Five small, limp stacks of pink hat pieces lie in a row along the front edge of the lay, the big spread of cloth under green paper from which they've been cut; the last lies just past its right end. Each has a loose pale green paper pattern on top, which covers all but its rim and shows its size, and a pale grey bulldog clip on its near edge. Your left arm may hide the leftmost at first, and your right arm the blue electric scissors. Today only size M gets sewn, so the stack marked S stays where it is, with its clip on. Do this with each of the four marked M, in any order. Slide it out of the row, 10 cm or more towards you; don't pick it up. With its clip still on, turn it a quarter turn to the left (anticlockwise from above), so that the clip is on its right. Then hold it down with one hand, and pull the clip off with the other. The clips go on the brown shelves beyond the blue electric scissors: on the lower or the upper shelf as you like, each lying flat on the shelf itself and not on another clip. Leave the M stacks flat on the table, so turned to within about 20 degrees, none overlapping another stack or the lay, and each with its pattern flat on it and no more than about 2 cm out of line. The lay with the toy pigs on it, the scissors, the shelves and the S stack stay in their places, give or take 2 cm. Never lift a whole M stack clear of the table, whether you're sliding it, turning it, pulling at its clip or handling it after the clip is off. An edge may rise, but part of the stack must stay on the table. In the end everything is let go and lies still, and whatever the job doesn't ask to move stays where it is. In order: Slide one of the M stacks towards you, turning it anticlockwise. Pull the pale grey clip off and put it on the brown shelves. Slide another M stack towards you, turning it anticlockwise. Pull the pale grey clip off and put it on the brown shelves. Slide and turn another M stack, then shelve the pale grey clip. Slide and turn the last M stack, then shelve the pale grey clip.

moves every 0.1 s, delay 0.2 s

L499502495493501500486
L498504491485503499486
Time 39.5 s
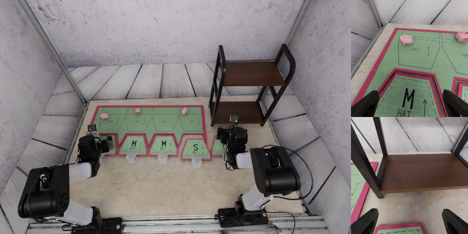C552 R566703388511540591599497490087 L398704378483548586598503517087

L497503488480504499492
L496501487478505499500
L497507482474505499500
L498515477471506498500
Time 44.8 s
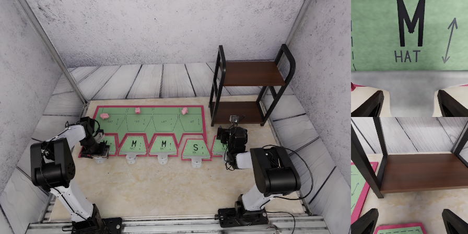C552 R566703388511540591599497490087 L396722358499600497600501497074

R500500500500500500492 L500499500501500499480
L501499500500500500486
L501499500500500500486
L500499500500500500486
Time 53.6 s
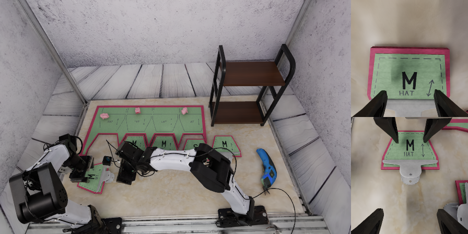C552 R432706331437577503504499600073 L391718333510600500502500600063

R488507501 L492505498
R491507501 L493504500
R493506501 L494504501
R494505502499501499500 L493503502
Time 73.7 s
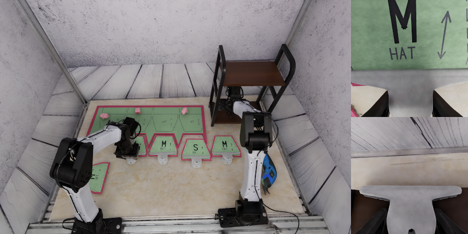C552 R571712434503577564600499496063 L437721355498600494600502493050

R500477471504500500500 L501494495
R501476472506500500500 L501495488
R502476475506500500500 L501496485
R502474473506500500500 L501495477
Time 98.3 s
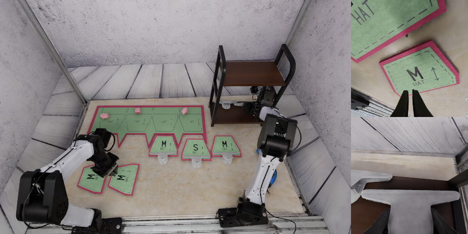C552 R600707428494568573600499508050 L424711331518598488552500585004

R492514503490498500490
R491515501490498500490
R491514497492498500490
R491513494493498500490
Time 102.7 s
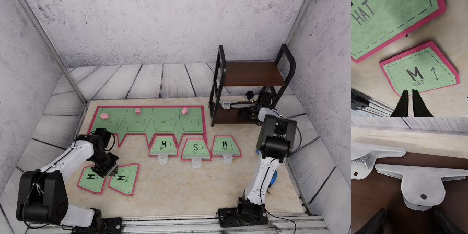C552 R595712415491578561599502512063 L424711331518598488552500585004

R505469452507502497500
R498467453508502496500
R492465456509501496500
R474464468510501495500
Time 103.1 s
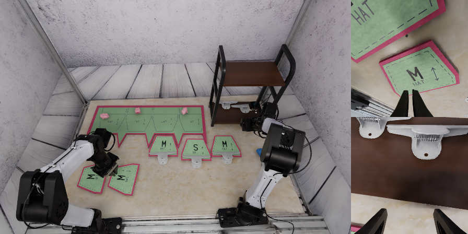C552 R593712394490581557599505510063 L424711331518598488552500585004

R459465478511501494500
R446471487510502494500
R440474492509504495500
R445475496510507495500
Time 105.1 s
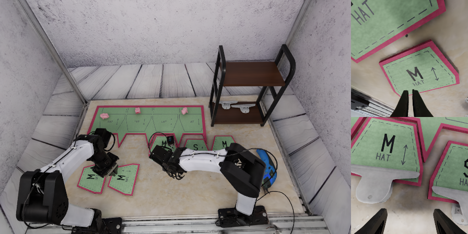C552 R488713347498586551599494513063 L424711331518598488552500585004

R479478509508508506500
R488478511508507505500
R491478514508506506500
R491478514509505506500
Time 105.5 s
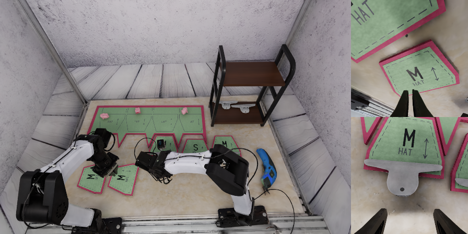C552 R482714344501587550599494509063 L424711331518598488552500585004

R491478514509504506500
R490478515509503506500
R490478515509503506500
R490480513508502506500
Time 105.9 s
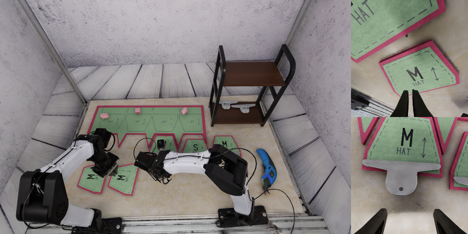C552 R482713344502586551600493507063 L424711331518598488552500585004

R493485510506502505500
R495489506504501504500
R497491503502501503500
R498493502
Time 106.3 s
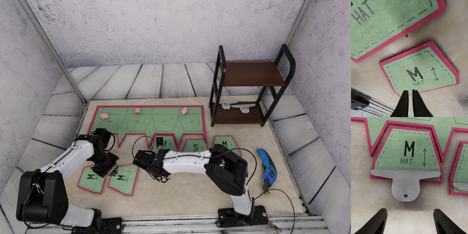C552 R480710347501583555600496505063 L424711331518598488552500585004

R498494501
R499495500
R500497500
hold
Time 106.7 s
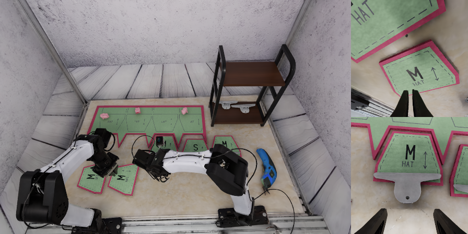C552 R479709348500583556600498504063 L424711331518598488552500585004

hold
hold
hold
hold
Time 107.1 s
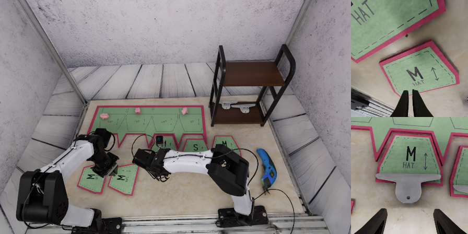C552 R479708348499582557600498504063 L424711331518598488552500585004

R501502499
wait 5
R500511507500500500510
R499518513500500500510
R498522515499500500505
R501529514
R502533511498498496500
R501531508498498496500
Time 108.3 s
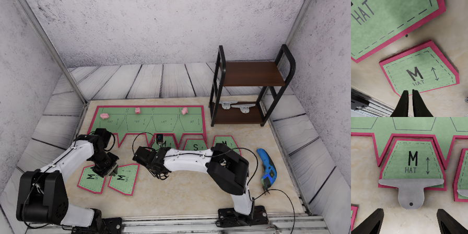C552 R478709352497582558600502502072 L424711331518598488552500585004

R502527505498497496500
R502525504498498496500
R503524503498498496500
R504525503498498496500
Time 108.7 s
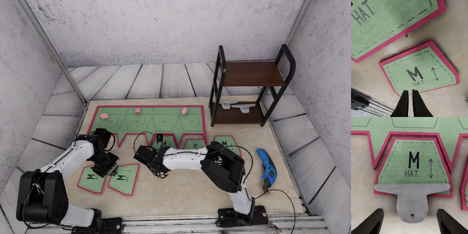C552 R477713354497582558600502503072 L424711331518598488552500585004

R504526504498498496500
R505526504498498496500
R505525503498498496500
R505523501498498496500
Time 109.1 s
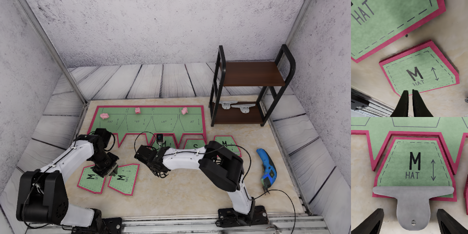C552 R477715355496582558600503503072 L424711331518598488552500585004

R504520499498498496500
R504519499498498496500
R505519499497499495500
R505519498497499495500
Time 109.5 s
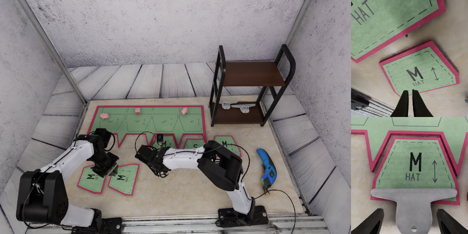C552 R477716356496581558600503503072 L424711331518598488552500585004

R505517498497499495500
R504509499499499497500
R502502500
hold
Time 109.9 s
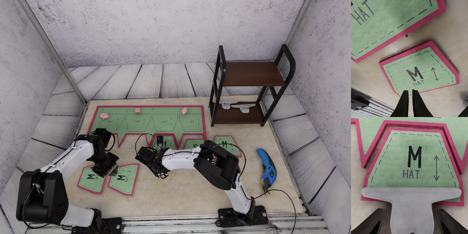C552 R478721355499583556600499504072 L424711331518598488552500585004

R499498501
R500498501
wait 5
R500499500500500500462
R500499500500500500462
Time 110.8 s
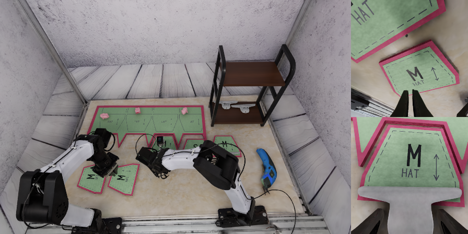C552 R478721355499583556600498504072 L424711331518598488552500585004

R500499500500500500480
R500499500500500500487
R500499500500500500487
R500499500500500500487
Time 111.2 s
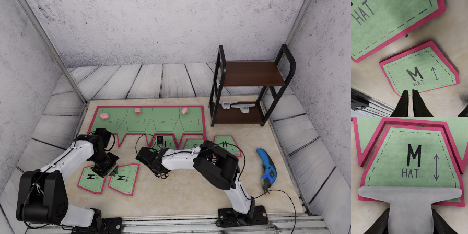C552 R478721355499583556600498504049 L424711331518598488552500585004

R500493500498500500490
R500487500497500500490
R500488500
R499489499
R497490489
R496490480
R495490466
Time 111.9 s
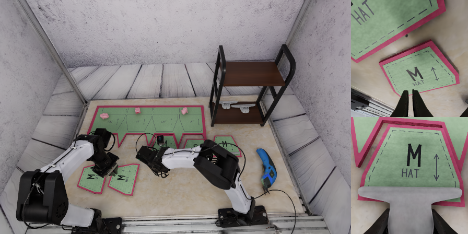C552 R479721356500584555600497504049 L424711331518598488552500585004

R495491455
R495491460
R497492461501502502490
R500492462502504502490
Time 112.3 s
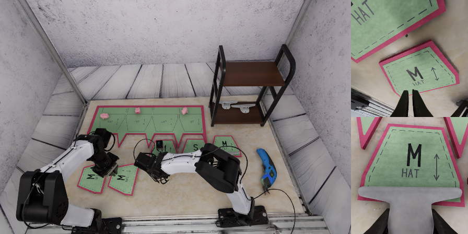C552 R478720344499585553600497507049 L424711331518598488552500585004

R501491465502504502490
R504491465502497502490
R508491468502490502490
R511491476502483502490
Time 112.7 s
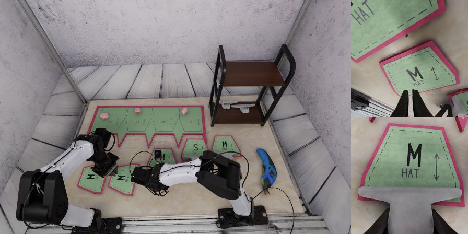C552 R477721333498585553600497508049 L424711331518598488552500585004

R508490483502478502490
R502491489501474503490
R498492491501472504490
R495492492500470504490
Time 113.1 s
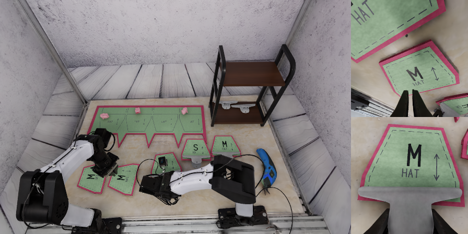C552 R486720327491585552597495525049 L424711331518598488552500585004

R493493494500469504490
R492492496500469505490
R491492496500468505490
R490492495500468505490
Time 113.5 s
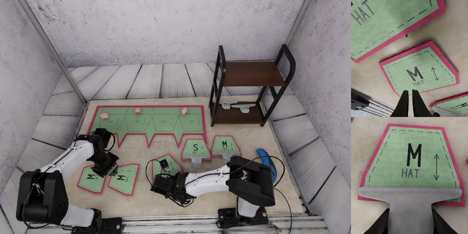C552 R489720325477585547587496550049 L424711331518598488552500585004

R489492495500467505490
R489492496500468505490 L514501499500500501500
R488492496500468505490 L529503498501501503500
R487492495500474505490 L529503498502500503500
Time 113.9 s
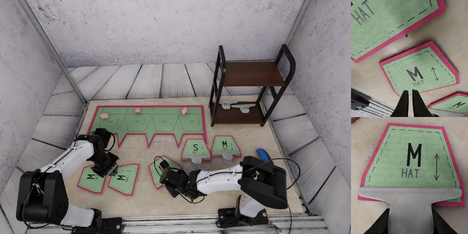C552 R491720326466586538570497571049 L425711331518598488553501585004

R487492494500474505490 L531504500503498504500
R487492494500473505490 L531505501503495505500
R489492496500477505490 L526505501503496505500
R488492496500475505490 L529506502503495505500
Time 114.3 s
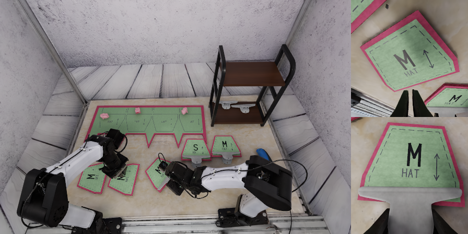C552 R491720326459587528553498585049 L437711329515598489557500582004

R488493496500474505490 L529507505503494506500
R488492496500477505490 L527506506504495506500
R487492496500477505490 L526505507504496504500
R486493496499478505490 L522505507504495504500
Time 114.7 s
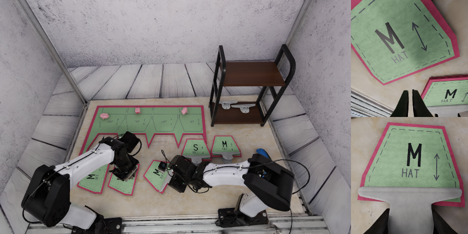C552 R492720328454586520536498593049 L448713328511599490558502582004

R485493498499479505490 L520505508503495504500
R485492498499482505490 L517506507503496504500
R485492497499483504490 L513506507503497503500
R486492497498484504490 L510506506502497502500
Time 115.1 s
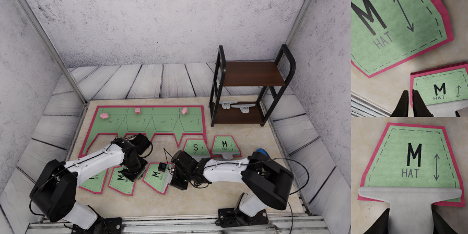C552 R491720328451586512521498598049 L455714328510599492556502583004

R486492498498485504490 L509506506502497502500
R487492498498486505490 L509506506502498502500
R488493497498487505490 L508506506502498502500
R487493498498488505490 L508506506
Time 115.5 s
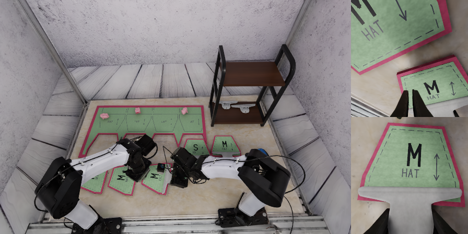C552 R490720329450587506510498599049 L458715328509599492555502584004

R487492498498489505490 L507506506
R488492497498491504490 L505505506
R489492496498493504490 L502503506
R489492496498495504490 L501502506
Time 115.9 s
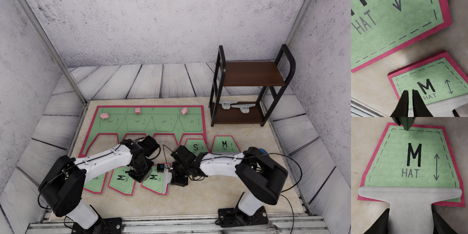C552 R490720329450587503502498600049 L460716328509599492554502584004

R489493497498496505490 L501502506
R489493497498497505490 L500503506
R490493498498497504490 L500503505
R492495499499498503490 L500502503
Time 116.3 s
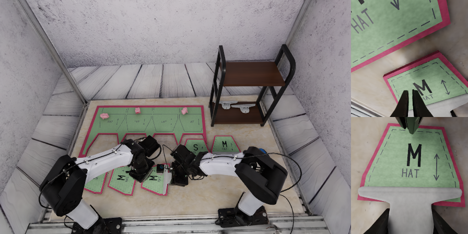C552 R489719329449586500500499600049 L460716329508599493554501584004

R495497499
hold
hold
hold
